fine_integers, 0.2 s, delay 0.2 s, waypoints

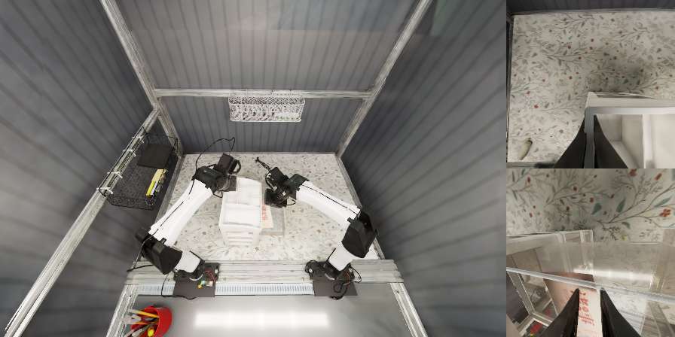R 266 -29 156, 13 34 -93, -9 -93 -35, 25. L 318 170 247, 49 0 -87, -3 -100 -2, 9. Camera -106 47 894, 63 0 -78, 0 -100 0
26596,-2881,15638,-27821,1552,-1622,2499,31843,16973,24744,-30269,540,-7975,868

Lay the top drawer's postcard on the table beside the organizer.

26101,-1878,18138,-24230,1901,-2013,1736,31842,16896,24793,-30315,632,-7901,0
